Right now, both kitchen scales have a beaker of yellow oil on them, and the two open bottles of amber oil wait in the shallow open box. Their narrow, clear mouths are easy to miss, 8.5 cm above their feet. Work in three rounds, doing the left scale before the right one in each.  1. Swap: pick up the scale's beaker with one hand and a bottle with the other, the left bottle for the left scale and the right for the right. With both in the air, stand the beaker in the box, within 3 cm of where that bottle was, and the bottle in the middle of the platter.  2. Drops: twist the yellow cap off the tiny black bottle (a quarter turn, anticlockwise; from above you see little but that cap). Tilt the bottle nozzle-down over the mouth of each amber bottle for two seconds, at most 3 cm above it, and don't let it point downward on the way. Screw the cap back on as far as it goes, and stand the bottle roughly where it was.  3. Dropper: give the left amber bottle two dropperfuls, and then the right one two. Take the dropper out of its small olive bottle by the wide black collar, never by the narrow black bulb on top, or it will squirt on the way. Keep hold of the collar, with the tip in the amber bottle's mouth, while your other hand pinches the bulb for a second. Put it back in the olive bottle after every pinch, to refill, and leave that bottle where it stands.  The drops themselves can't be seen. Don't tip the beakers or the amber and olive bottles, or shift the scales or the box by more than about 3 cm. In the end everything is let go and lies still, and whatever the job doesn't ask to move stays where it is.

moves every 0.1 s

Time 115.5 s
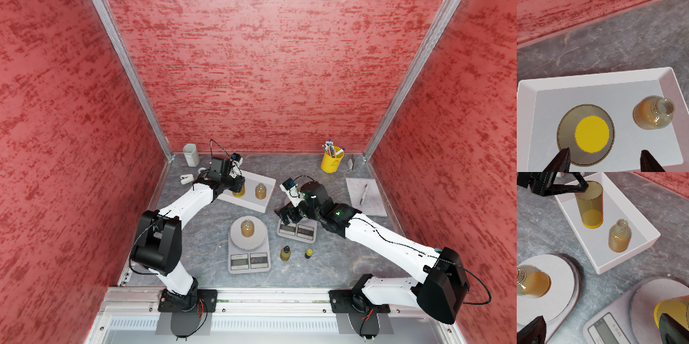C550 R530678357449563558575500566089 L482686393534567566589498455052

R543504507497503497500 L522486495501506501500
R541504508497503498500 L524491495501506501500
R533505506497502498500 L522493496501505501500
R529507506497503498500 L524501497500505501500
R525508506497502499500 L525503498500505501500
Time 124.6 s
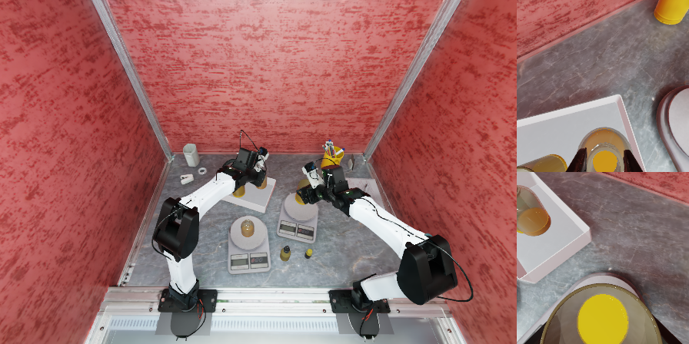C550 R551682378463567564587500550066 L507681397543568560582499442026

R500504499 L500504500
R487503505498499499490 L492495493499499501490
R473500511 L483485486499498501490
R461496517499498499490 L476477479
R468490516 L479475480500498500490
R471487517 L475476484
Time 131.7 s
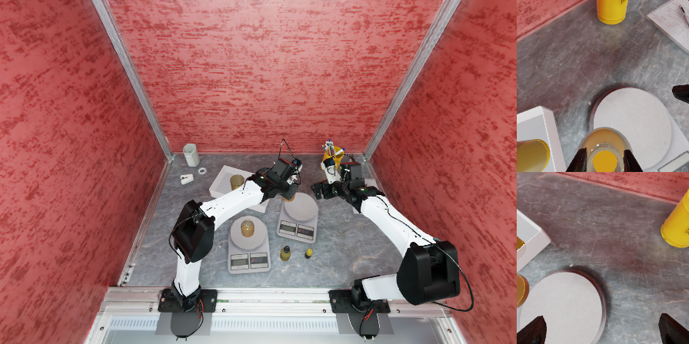C550 R571681382475567570594499534089 L538680379548570553574499433026

R536500487497497500500 L540509494503500498490
R536500487498498500500 L540514492502501498490
R526500486498496500500 L534516493
R515499486498495501500 L523513496502500499490
R505498487498494501500 L514511499503499499490
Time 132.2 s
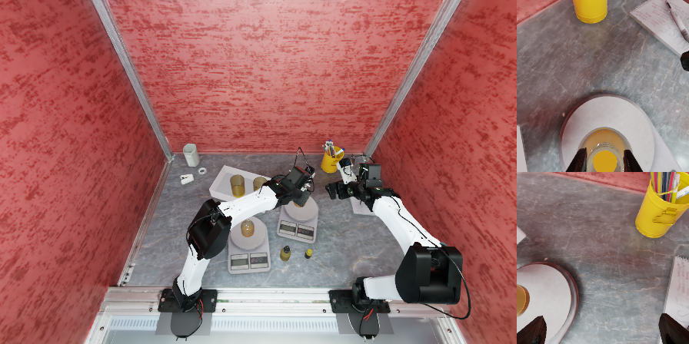C550 R586681382479568570595498531089 L551688376550570551572499430026

R500498487498495501500 L509509500503498498490
R497498488498495502500 L507510500503498498490
R497497489499496502500 L505512498
R497497489499496502500 L503517496
R497497489499496501500 L502519495
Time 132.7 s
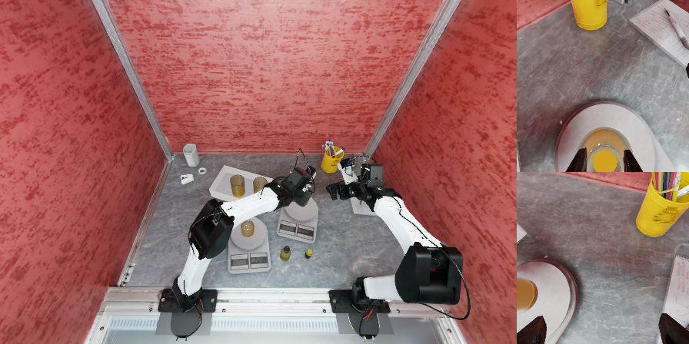C550 R586681381477568570595499532089 L553688378552567553572499431026

R497497489499496501500 L501520495
R498498491499497501500 L501520495
R498501494 L501520495
R498503496 L501518495
R499503498 L501514495
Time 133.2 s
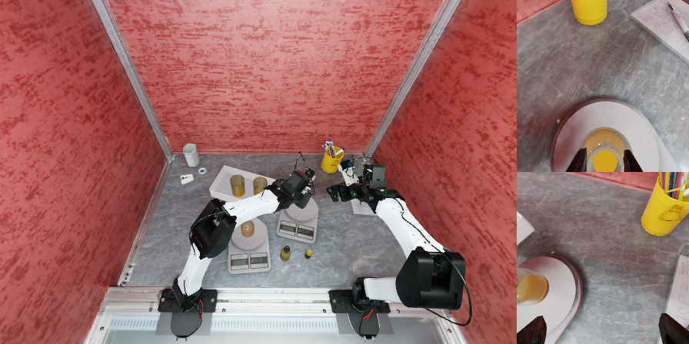C550 R585681379474568568594500535089 L553692378552567553572499431026

L501511495
L501510495
L501510495
L500511495
L500510495
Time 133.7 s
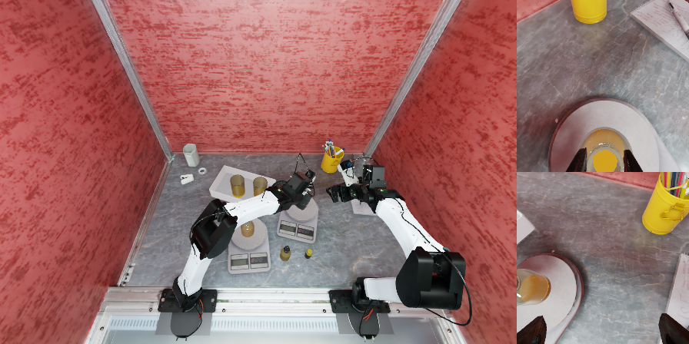C550 R585681378474569568594500535089 L553694377551567553572499431026

L500507497
L500503500
hold
hold
hold
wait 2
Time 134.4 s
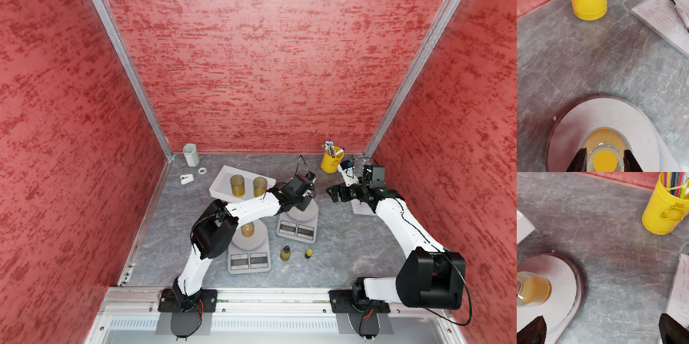C550 R585681378474569568594500535089 L553695376551568554573500432026

L499501500500500501525
L499500500500500500525
R494499499501497503500 L495487495499500501518
R488499497502495506500 L490475489
R486500496502493507500 L488469487
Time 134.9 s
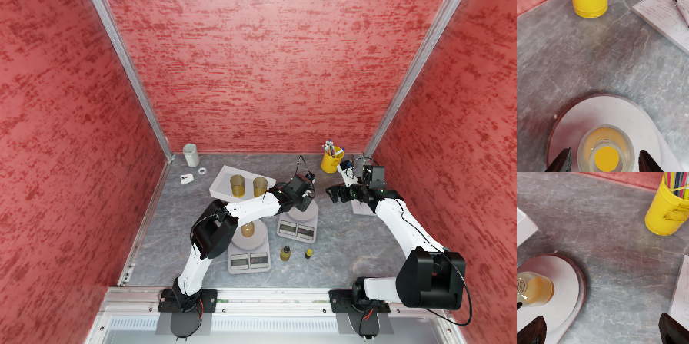C550 R584681378472568568593502537089 L552695376549569553573500432050

R481499493503491510460 L489464474498504502500
R477497493505489512460 L491463463498507503500
R476496493505489512476 L494477453496511506490
R477494494505489512500 L495495448494513509490
R478493496505490511500 L493512447492514513494
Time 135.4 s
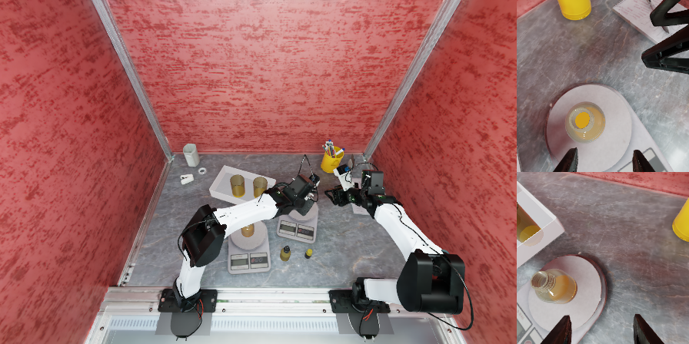C550 R577682375457562566587511547048 L552686364551571548567501426040

R482494497504493509500 L491516459492511512500
R482495495504492509500 L491514459492511511500
R481495495504492510500 L492511457493512510500
R479495493504491511500 L493511453493513510500
R476495493504489512500 L494510449492515511500
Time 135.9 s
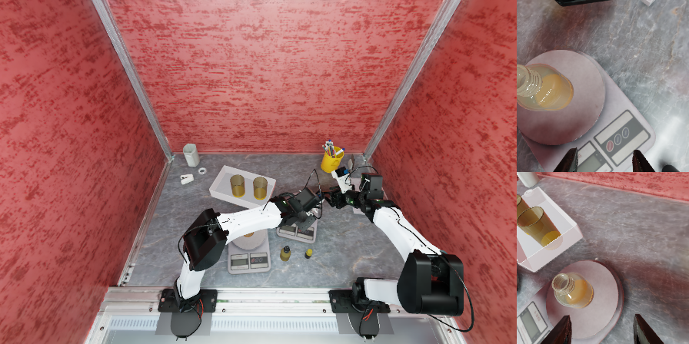C550 R572683374446555564582517554048 L552695349546581536557503418040

R473493492505488513500 L493509449492515511500
R475493493505489512500 L492506457493512509500
R475494492505489512500 L491507457493512509500
R476493492505489512500 L490507459493512509500
R477493493504489512500 L490507461493511509500
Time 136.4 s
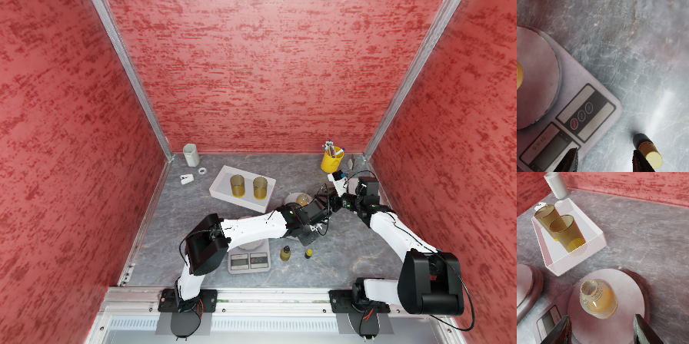C550 R565682371433544560573524564048 L553699335542587524545503411040

R482493495503492509500 L490504470494509507500
R484495496503493508500 L490504474494507507500
R486498495502493507500 L489504477495507507500
R486501495501493507500 L490504477495507507500
R488500496500494506500 L492504478495507506500
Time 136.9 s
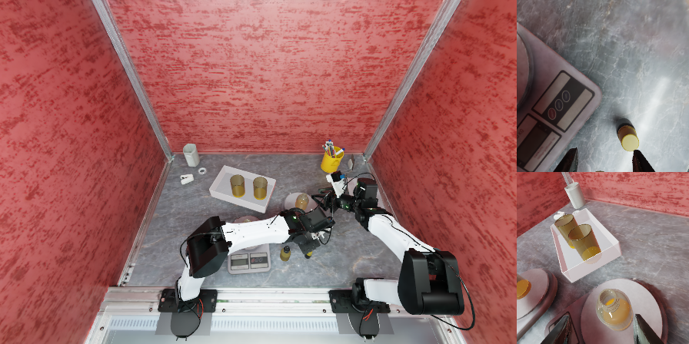C550 R561680370426536557567526570048 L552701328539590519539502408040

R488501496499494506500 L492504480495506505500
R490502496499495505500 L492504482495505505500
R490504496499495505500 L492505482496505505500
R490505496499495505500 L492505482496505506500
R491505497498496504500 L492506483496505506500
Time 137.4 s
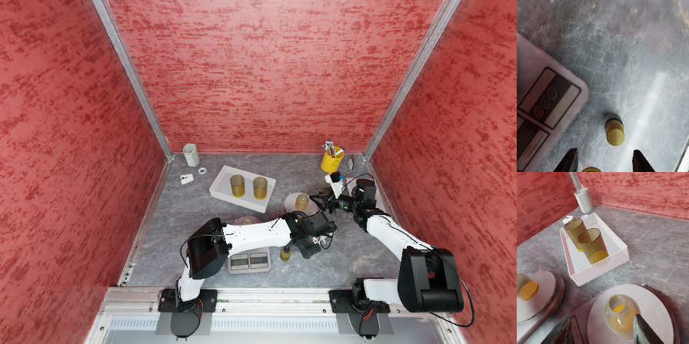C550 R558680369423532555563527573048 L553701324538591516536501407040

R493504497498496503500 L491505486496504506500
R494503498498497502500 L491504490496504505500
R495504498498497502500 L492504491496503504500
R496504498498498502500 L493504492496503504500
R496504498498498502500 L493503492497503504500
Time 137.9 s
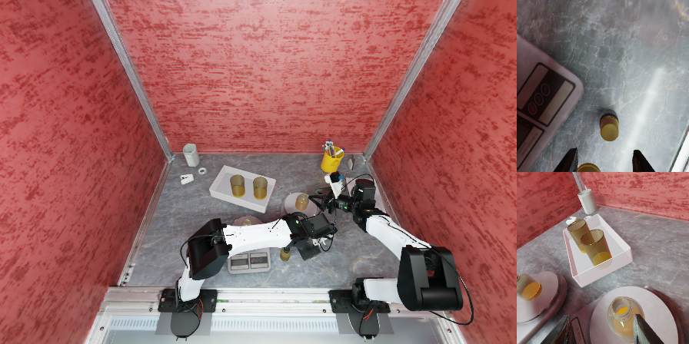C550 R557680369421530554561528574047 L552702322537592514534501406040

R497504498498498501500 L493503493497502504500
R498503498 L496502496498502502500
R499502499 L498500497
hold
hold
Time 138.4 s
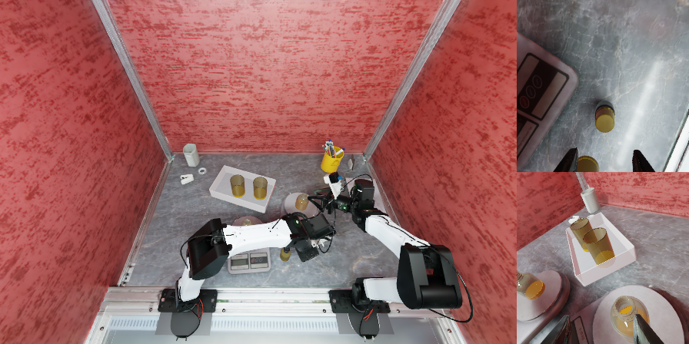C550 R557681369420530552560530574047 L550703321534593511532499405040

hold
L501499501
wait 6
L504507502
L507514503
L508519503
L505519502
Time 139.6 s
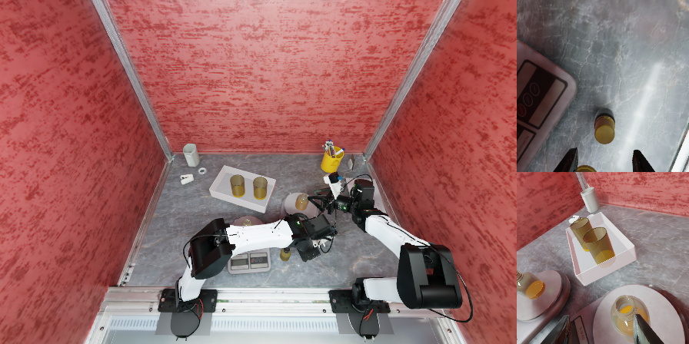C550 R557681369420531552560530574047 L552705322536593511532499405040

L503517502
L502516501
L502516501
L501518501
L500518501
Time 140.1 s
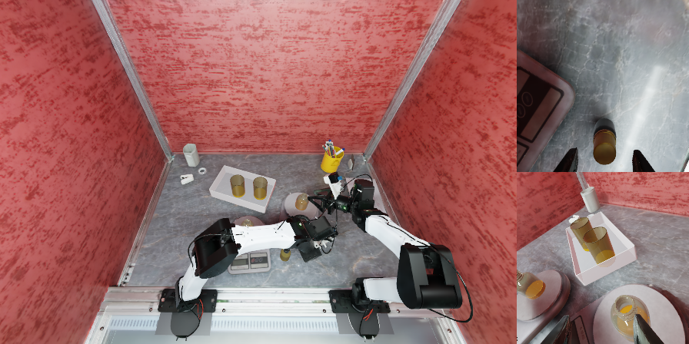C550 R557681369420531552560530574047 L554708322536592512532499405040

L500518501
L500517500
L499514500
L497511500
L496509499
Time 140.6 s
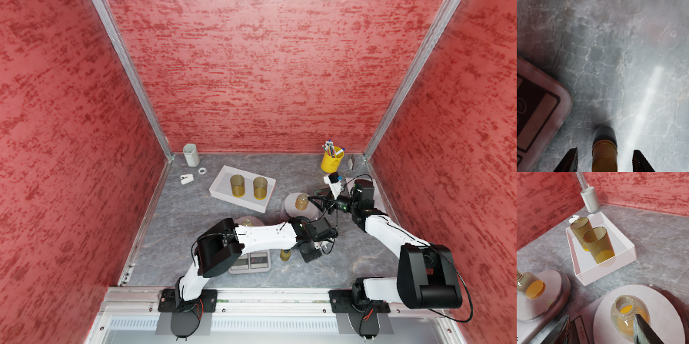C550 R557681369420531552560530574047 L555711323537592512532499405040

L496509499
L496509499
L497507499
L498505500
L499503500
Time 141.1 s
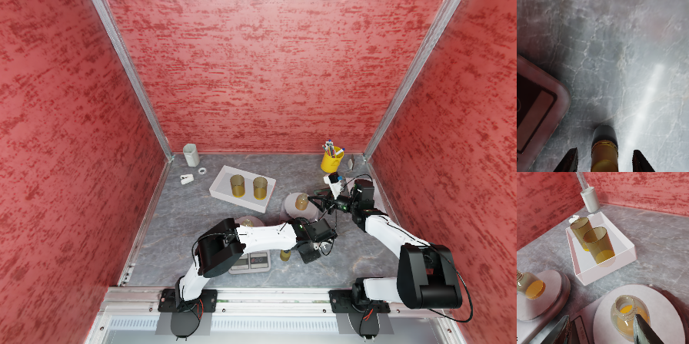C550 R557681369420531552560530574047 L554713322535593511532499405040

hold
hold
hold
L500500500500499500469
L500500500500499500469
